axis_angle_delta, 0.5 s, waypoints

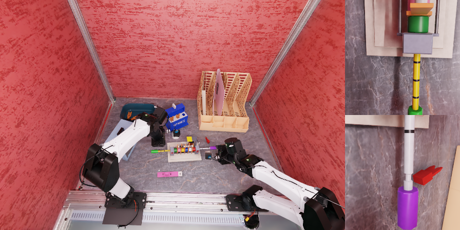R 252 -183 88, 62 24 -75, 75 7 65, 38. L 264 136 146, 12 -24 -96, -99 -11 -10, 36. Camera -135 86 872, 63 0 -77, 2 -100 2

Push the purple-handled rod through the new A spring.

right position: 0.0 0.0 0.0; rotation: -0.48 0.88 -0.01 0.1; gripper: 3.8
left position: -3.1 7.7 -3.2; rotation: 0.06 -0.99 -0.11 8.6; gripper: 4.1
